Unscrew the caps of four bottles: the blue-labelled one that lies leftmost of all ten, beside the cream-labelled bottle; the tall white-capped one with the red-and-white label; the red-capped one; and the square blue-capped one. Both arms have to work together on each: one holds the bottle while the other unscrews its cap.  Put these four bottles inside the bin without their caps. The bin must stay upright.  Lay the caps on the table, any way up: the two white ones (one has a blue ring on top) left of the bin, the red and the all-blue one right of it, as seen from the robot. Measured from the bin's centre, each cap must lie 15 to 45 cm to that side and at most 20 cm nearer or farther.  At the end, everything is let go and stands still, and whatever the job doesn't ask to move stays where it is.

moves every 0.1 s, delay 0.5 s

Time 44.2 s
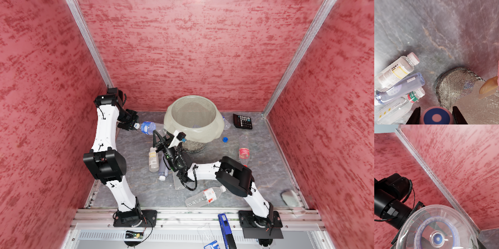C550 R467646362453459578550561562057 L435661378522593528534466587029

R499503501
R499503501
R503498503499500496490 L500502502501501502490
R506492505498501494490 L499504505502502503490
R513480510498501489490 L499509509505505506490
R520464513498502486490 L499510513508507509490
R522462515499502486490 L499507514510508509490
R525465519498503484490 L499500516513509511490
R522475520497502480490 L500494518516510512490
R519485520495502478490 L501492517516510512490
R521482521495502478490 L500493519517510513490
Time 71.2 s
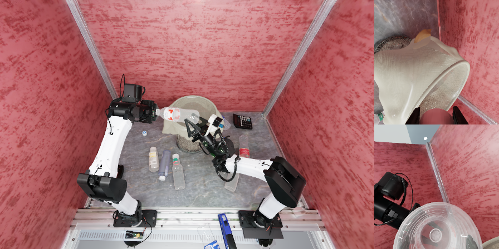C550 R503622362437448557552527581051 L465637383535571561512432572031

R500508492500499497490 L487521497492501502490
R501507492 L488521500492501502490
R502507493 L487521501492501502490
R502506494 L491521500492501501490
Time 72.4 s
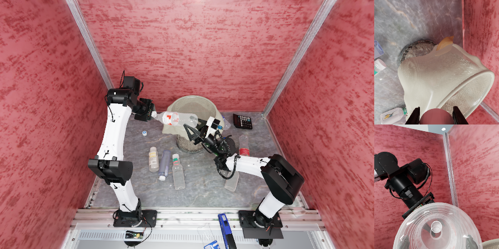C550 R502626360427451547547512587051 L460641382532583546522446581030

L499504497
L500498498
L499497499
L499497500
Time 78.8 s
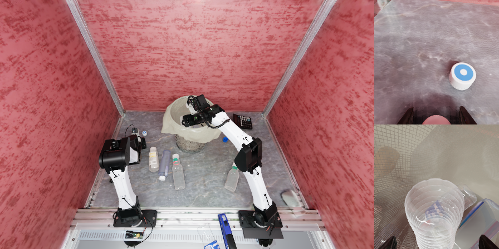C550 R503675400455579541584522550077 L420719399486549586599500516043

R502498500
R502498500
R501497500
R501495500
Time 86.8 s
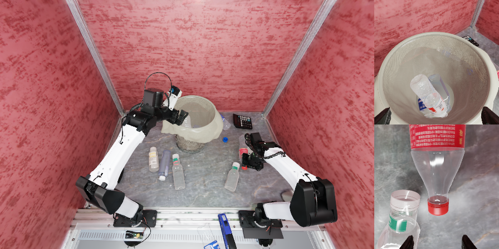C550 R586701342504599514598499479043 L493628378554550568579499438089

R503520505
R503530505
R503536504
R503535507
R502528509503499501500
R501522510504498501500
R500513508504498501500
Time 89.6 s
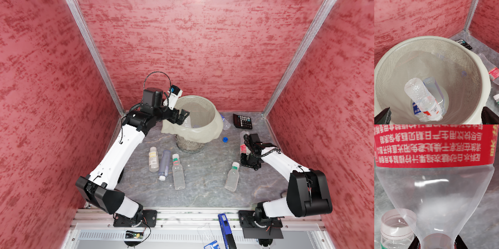C550 R587708346503599516598500479029 L495627378559547566576495435089

R494453507517479504490 L508499495495510487500
R491452510519478504490 L509499494495511486500
R491454509518477505490 L509500495495511486500
R489455509518477505490 L509499495494511486500
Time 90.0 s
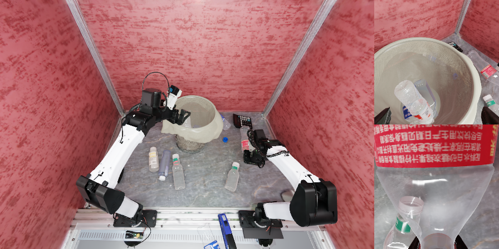C550 R587696346500598520599503487029 L497627377566544561572486432089

R487454510518476505490 L509497495495511486500
R483454510519475504490 L509498495495511486500
R481454509519475504490 L508501496494511487500
R479456509519475504490 L508501496494510487500
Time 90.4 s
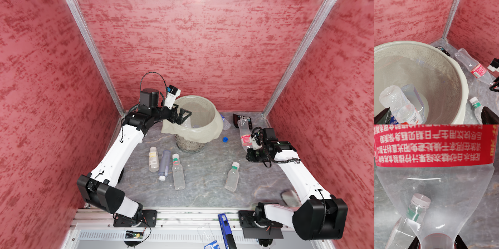C550 R587687347493595532600506503029 L499626377574538555565477428089

R479456509518475504490 L508501497494510487500
R476458509518474504490 L508503497494511487500
R474460509517474503490 L507502498494511487500
R471466510516473503490 L507502499494511487500
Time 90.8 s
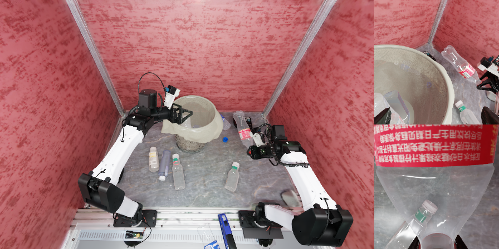C550 R584675350479588543596509527029 L501625375584529546554466423089

R469470510514473502490 L507503500494510487500
R467474510513473501490 L507506501493510487500
R465476508513474501490 L506507501493510489500
R471480505511479501490 L504506502494508491500
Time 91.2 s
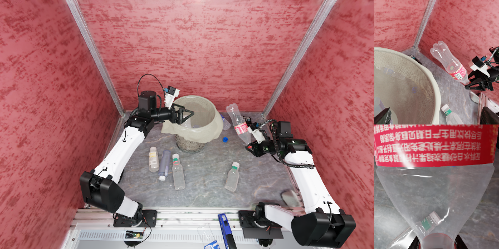C550 R580666353468581549588507547029 L504624374590521538544457421089

R475483504509482501490 L503505502495507493500
R478484505509485501490 L502506503496505494500
R479484504508486501490 L501509504496505495500
R481485503507488501490 L501511504495504496500
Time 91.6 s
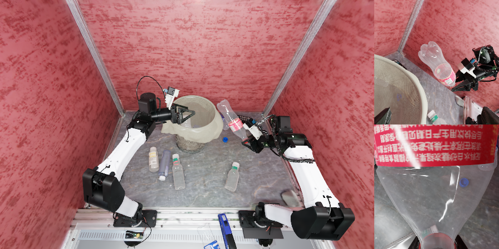C550 R572660357454574548572500569029 L507623372595508529529449419089

R482484504507489501490 L501512505495504497500
R485486502506492502490 L500512505495503498500
R486487502505492502490 L501513505495503498500
R486487502505492502490 L501514506495503499500
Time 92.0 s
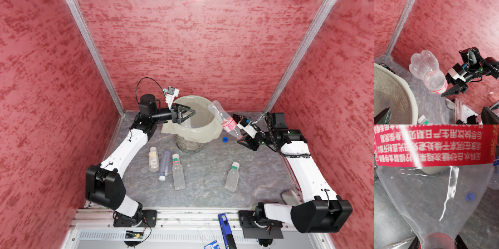C550 R566658358447573544560496580029 L508621371597501523520446418089

R485488503505492501490 L501515506495502499500
R486488501505493502490 L500516506495502500500
R489487500504495502490 L500515506495501500500
R492487500504497503490 L500515506495501501500
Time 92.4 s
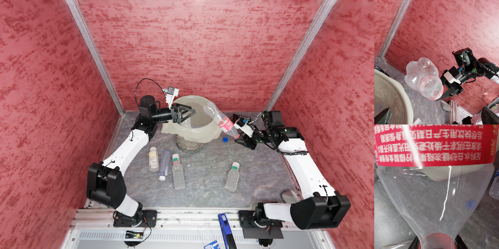C550 R563658359445572542554493584029 L508620371598497520515445418089

R492487501504497503490 L500516507495501501500
R492487500504497503490 L500516506495501501500
R492487500504497503490 L499511504496500501500
R493488501503498502490 L498504502
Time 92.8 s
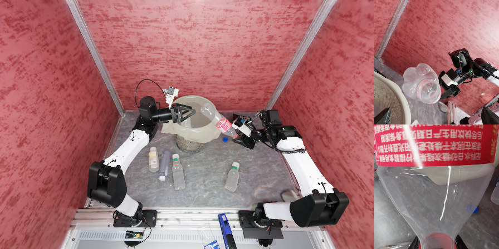C550 R561658359443572540549491587029 L509620371598495518512444418089

R496491501503499502490 L498498500
R498495501 L499498500
L500498499
L500498499
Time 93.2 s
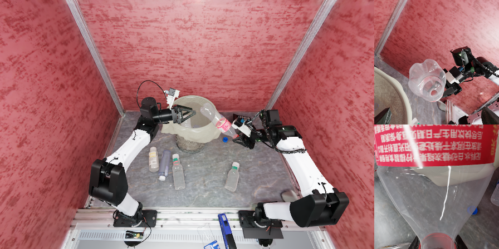C550 R561657359442571540548491587029 L509624372598496517512441420089

L500498499
R501501498 L500498499
R501501498 L500498499
R501501498 L500497499
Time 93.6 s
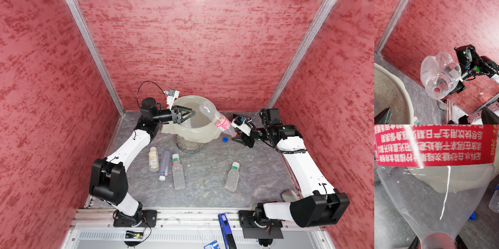C550 R559655360440569541547489588029 L509624372598496518512440421089

R501501498 L500497499
R501502499 L500497499
R501503499 L500496499
R501503500 L500497499
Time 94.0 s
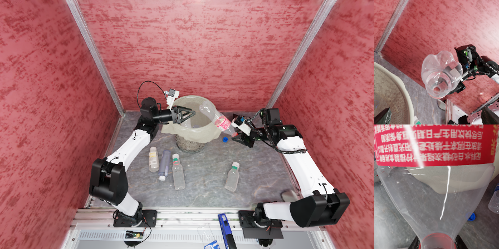C550 R559654360440569541547489588029 L509625372598496518512440421089

L500497499
L500497499
L500497499
L504496500
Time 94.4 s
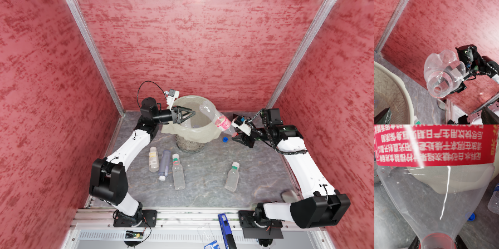C550 R559654360440569541547488588029 L509625372598497518512439421089

L507496500
L517494500
L525494503
L533497505
L535503510
L534511515497498501500
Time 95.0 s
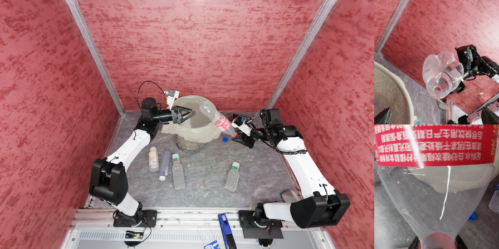C550 R559655360440569541547489588029 L509625372598497518512439421089

L533513517496497502500
L527512516497497501500
L521510513498497501500
L513510511498497501460
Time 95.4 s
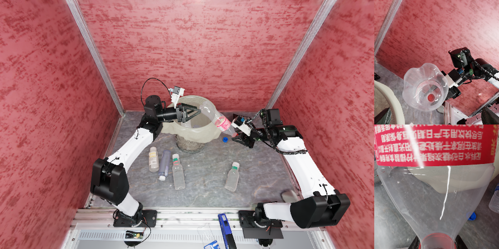C550 R559655360440569541547489588029 L516619370599495515510443418089

L508509510498498501460
L506509508498499501460
L507509504499501501460
L506509503499501501460
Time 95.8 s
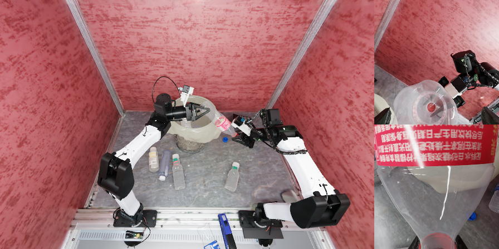C550 R559655360440569541547489588029 L525620373599495516510442419089

L507509504499501501460
R501501501503503498490 L506508503496499502490
R501500501506505496490 L505508503494496503490
R501499501512509494490 L504507502490493505490
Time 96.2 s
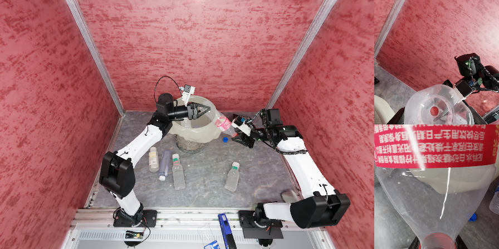C550 R559654360439568541547489588029 L526620374598495518512441420059

R501494504518513492490 L502504503487489505490
R502491507522514491490 L500502504485486506490
R501488510524514491490 L498500504485484506490
R500486512525513491490 L496498505485483506490
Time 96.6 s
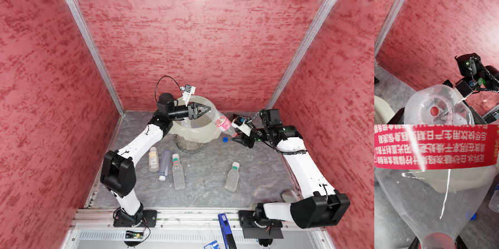C550 R559655359440569541548489587029 L526621375598496518512441420059

R500485511526513491490 L495498504484483506490
R500484511526513490490 L494498504484483506490
R500483510526513490490 L493497503484483506490
R500482510526513490490 L493496502484483506490
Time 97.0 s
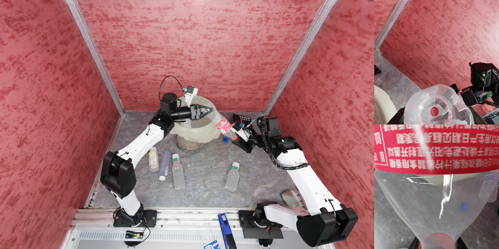C550 R560658358452568555558477578029 L528623375598504522519434427059

R501482510526513491490 L493496501485484505490
R502482508526513491490 L493496500485484505490
R503483507525514491490 L494497499485485505490
R503482506525514491490 L495497499485486504490
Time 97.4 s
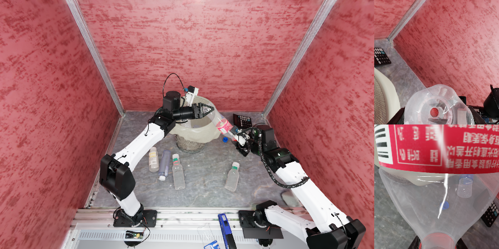C550 R561659359469560573565457563029 L529624376594515532532427440059

R505481506526515492490 L496498500485486504490
R507483505525516492490 L498500501484487503490
R508483503525517493490 L498501500483487503490
R507482503524517493490 L498500500483486502490
